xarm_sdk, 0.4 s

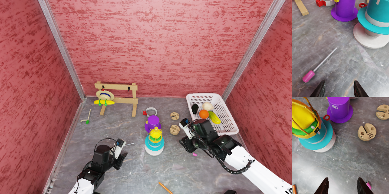R 270 -134 189, 49 35 -80, 56 -83 -3, 36. L 242 191 90, 68 -45 -58, -56 -83 -1, 36. Camera -97 72 888, 69 0 -72, 1 -100 2
right.set_servo_cartesian([270.0, -134.1, 188.9, -178.2, -36.9, 32.7])
right.set_gripper_position(338)
left.set_servo_cartesian([242.5, 191.1, 90.0, -178.9, -54.6, -35.1])
left.set_gripper_position(339)

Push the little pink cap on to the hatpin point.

right.set_servo_cartesian([265.4, -171.9, 156.3, -176.9, -46.4, 42.0])
right.set_gripper_position(333)
left.set_servo_cartesian([255.3, 208.8, 90.5, -180.3, -55.4, -49.6])
